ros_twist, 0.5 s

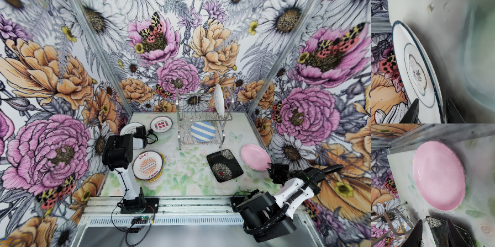R 167 -433 132, 70 -6 -71, -71 8 -70, 31. L 454 436 24, 60 54 -59, -45 -38 -81, 34. Camera -65 57 796, 65 -1 -76, -1 -100 0

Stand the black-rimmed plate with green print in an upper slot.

right_twist: {linear: {x: 0.000, y: 0.000, z: 0.000}, angular: {x: 0.00, y: 0.00, z: 0.00}}
right_gripper: {position: 0.031}
left_twist: {linear: {x: 0.000, y: -0.001, z: 0.002}, angular: {x: 0.00, y: 0.00, z: 0.00}}
left_gripper: {position: 0.000}
